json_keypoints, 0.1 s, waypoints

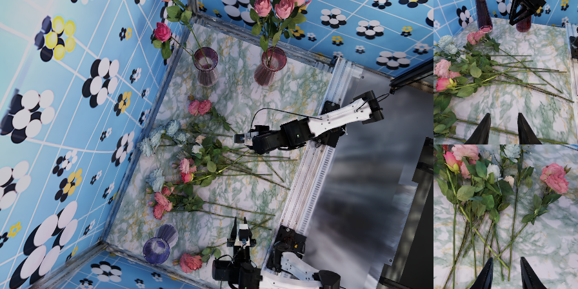R 325 -78 200, 53 16 -83, 35 -93 4, 29. L 245 216 220, 30 -83 -47, -94 -34 0, 29. Camera 405 40 1210, 2 -6 -100, -93 -36 0
{"right": {"points": [262.0, -97.0, 299.8, 316.5, -54.7, 198.7, 333.8, -100.5, 200.7]}, "left": {"points": [208.7, 315.2, 276.2, 221.9, 207.1, 220.2, 268.3, 224.0, 220.2]}}

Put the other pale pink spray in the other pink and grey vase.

{"right": {"points": [250.2, -80.4, 302.7, 292.0, -43.5, 194.0, 309.4, -86.1, 196.0]}, "left": {"points": [208.0, 314.7, 276.5, 220.5, 206.7, 219.9, 267.5, 223.9, 219.6]}}
